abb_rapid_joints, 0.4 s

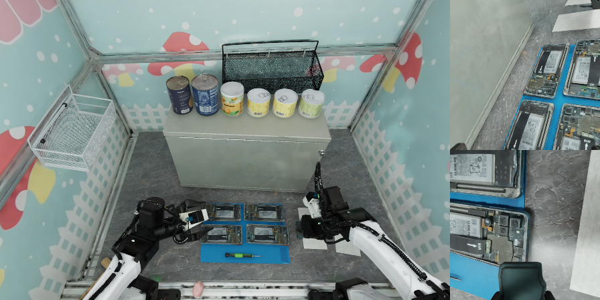R joints 13 65 39 -47 -19 16, 209 -203 88, 20 37 -91, 2 -93 -37, 26. L joints -18 46 24 -9 39 46, 221 124 173, 44 -81 -39, -88 -30 -38, 77. Camera -91 35 908, 62 3 -78, 2 -100 -3
T_ROB_R: MoveAbsJ [13.1,65.1,39.3,-46.9,-19.1,16.1], vmax, fine, tool0;
T_ROB_R: g_MoveTo 26.1;
T_ROB_L: MoveAbsJ [-18.4,45.9,24.5,-9.0,39.3,46.2], vmax, fine, tool0;
T_ROB_L: g_MoveTo 76.9;

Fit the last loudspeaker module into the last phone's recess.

T_ROB_R: MoveAbsJ [14.9,61.7,36.6,-34.6,-34.5,7.2], vmax, fine, tool0;
T_ROB_R: g_MoveTo 22.0;
T_ROB_L: MoveAbsJ [-17.2,49.8,20.0,7.4,47.6,53.8], vmax, fine, tool0;
T_ROB_L: g_MoveTo 77.5;
